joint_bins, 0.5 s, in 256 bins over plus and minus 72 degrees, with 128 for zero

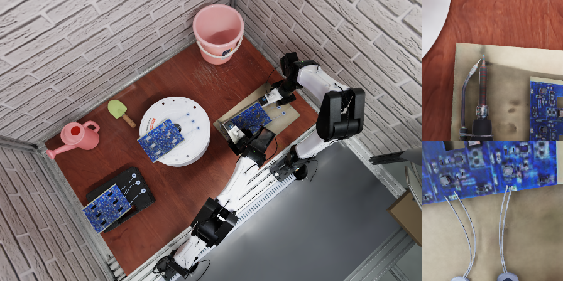R joints -30 97 62 -56 -6 -106, 255 -435 52, 2 9 -100, 97 -24 0, 35. L joints -73 134 109 -41 -37 -70, 252 -174 72, 66 -12 -74, 1 -98 17, 40. Camera 145 41 918, 17 -14 -98, -63 -78 0

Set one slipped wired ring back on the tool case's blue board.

128 128 128 128 128 128 101 132 119 120 126 132 123 112
